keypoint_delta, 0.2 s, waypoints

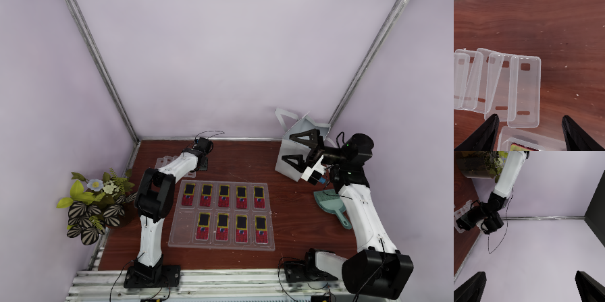R 219 474 418, -98 0 20, 0 -100 1, 94. L -142 816 602, -23 83 51, 97 22 8, 69. Camera 903, 2 76 65, 100 -3 0

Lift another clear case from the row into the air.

R500500500500495500500504500 L477486519506495509497494509
